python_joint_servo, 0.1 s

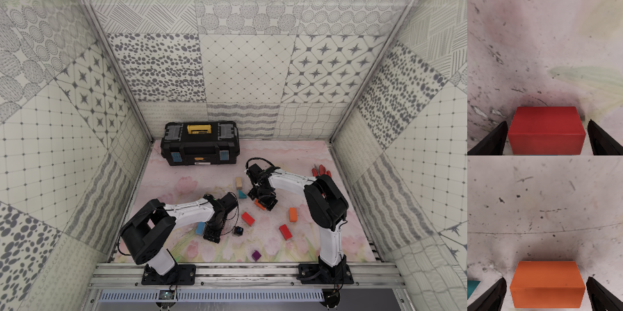R joints 38 116 79 -53 0 76, 294 -80 26, 0 1 -100, -63 -77 0, 83. L joints -47 91 46 -45 -1 59, 164 129 24, 0 0 -100, -96 27 0, 82. Camera -117 61 903, 63 -1 -78, -1 -100 1
right.servo_j([0.658, 2.026, 1.386, -0.916, 0.001, 1.324])
right.gripper.move(0.083)
left.servo_j([-0.816, 1.591, 0.810, -0.783, -0.020, 1.024])
left.gripper.move(0.082)

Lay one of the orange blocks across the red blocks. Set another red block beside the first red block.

right.servo_j([0.658, 2.026, 1.386, -0.914, 0.001, 1.324])
right.gripper.move(0.082)
left.gripper.move(0.083)
